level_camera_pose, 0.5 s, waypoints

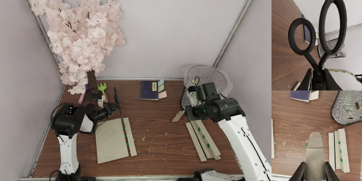R 273 617 404, -7 87 48, 99 -1 15, 32. L -97 798 572, 79 9 60, 23 -96 -16, 22. Camera 888, 2 75 66, 100 -2 0
R568654351493587548599499515032 L476700393579509560523404484022

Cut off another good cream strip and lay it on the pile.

R583652356487587548596500527000 L473698397575511565528405484000
